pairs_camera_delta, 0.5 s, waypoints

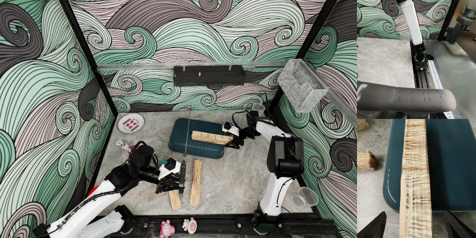R 278 119 947, -66 37 65, 22 -73 64, 81. L 12 247 629, 94 32 10, -13 63 -77, 27. Camera 897, -3 -67 -74

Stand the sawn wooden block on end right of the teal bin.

R: position x=-1 y=-4 z=-4 rotation rx=+0.5 ry=-0.7 rz=+0.5 grip=-81 | L: position x=+0 y=+0 z=+0 grip=-27
